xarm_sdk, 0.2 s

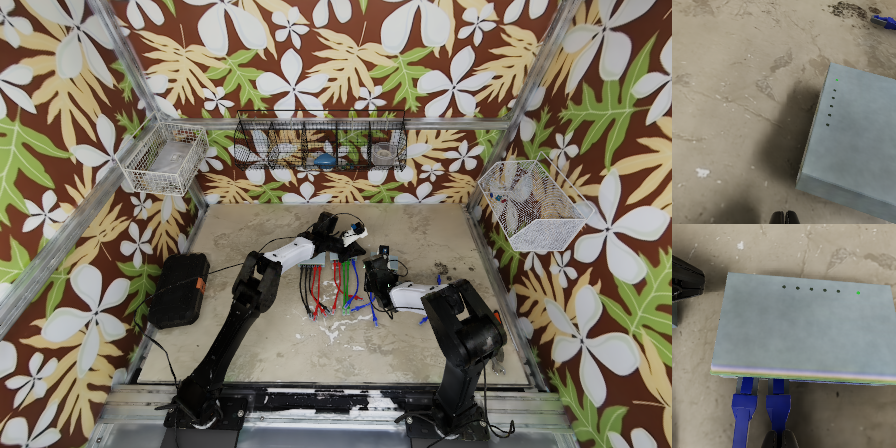R 399 -161 38, 69 -3 -73, -7 -100 -3, 6. L 501 -108 34, 10 -86 -49, -97 -18 13, 0. Camera -97 -48 886, 65 4 -76, 4 -100 -2
right.set_servo_cartesian([399.4, -160.7, 38.4, -178.0, -43.4, -5.6])
right.set_gripper_position(49)
left.set_servo_cartesian([501.5, -107.6, 34.3, 165.3, -59.4, -66.6])
left.set_gripper_position(0)

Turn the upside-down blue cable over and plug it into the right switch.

right.set_servo_cartesian([393.4, -165.2, 32.5, -179.9, -41.5, -4.3])
right.set_gripper_position(0)
left.set_servo_cartesian([508.5, -104.7, 36.0, 167.5, -59.9, -67.4])
